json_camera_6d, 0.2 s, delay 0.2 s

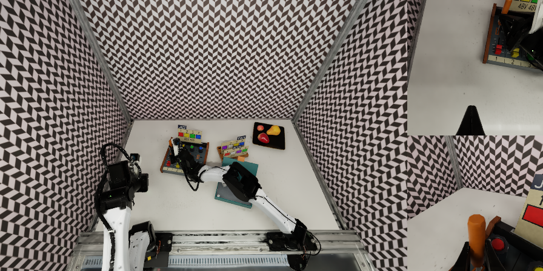R -178 64 970, -57 -55 61, 82 -36 44, 15. L -266 182 747, -1 -2 100, 100 0 1, 0. Camera 879, 0 -64 -77
{"right": {"position": [-0.178, 0.064, 0.970], "rotation": [0.023, -0.752, -0.659, 0.818, -0.365, 0.445], "gripper": 0.015}, "left": {"position": [-0.266, 0.182, 0.747], "rotation": [-0.003, -1.000, -0.018, 1.000, -0.003, 0.009], "gripper": 0.000}}

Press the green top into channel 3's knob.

{"right": {"position": [-0.174, 0.037, 0.955], "rotation": [0.035, -0.745, -0.666, 0.819, -0.360, 0.446], "gripper": 0.000}, "left": {"position": [-0.266, 0.182, 0.747], "rotation": [-0.003, -1.000, -0.018, 1.000, -0.003, 0.009], "gripper": 0.000}}
